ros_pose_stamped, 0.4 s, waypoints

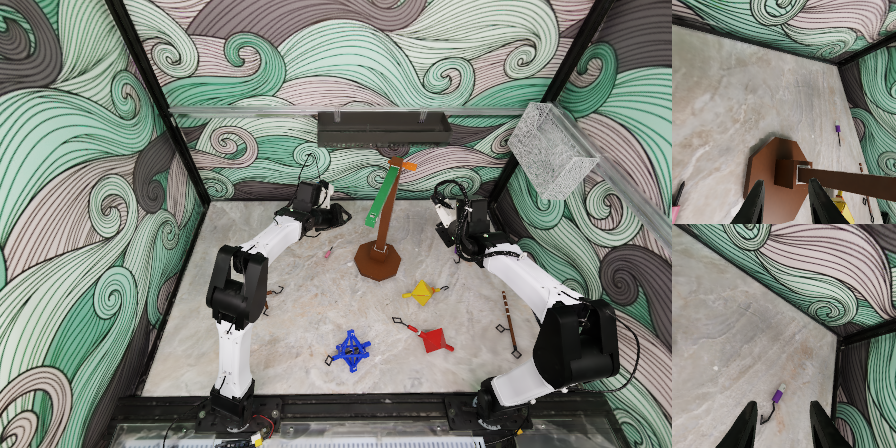R 454 -267 205, 81 -9 -58, 28 -81 52, 38. L 506 39 164, 50 -66 -56, -24 -73 65, 34. Camera -135 75 876, 65 -1 -76, -1 -100 1
right_pose: {position: {x: 0.4541, y: -0.2671, z: 0.2047}, orientation: {x: 0.852, y: 0.251, z: 0.424, w: 0.177}}
right_gripper: {position: 0.0383}
left_pose: {position: {x: 0.5057, y: 0.0391, z: 0.1638}, orientation: {x: 0.884, y: -0.014, z: 0.287, w: 0.370}}
left_gripper: {position: 0.0341}

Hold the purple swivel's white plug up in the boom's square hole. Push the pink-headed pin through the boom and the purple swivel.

right_pose: {position: {x: 0.4663, y: -0.3102, z: 0.1400}, orientation: {x: 0.949, y: 0.051, z: 0.293, w: 0.103}}
right_gripper: {position: 0.0371}
left_pose: {position: {x: 0.4846, y: 0.0695, z: 0.1113}, orientation: {x: 0.925, y: -0.115, z: 0.313, w: 0.183}}
left_gripper: {position: 0.0332}
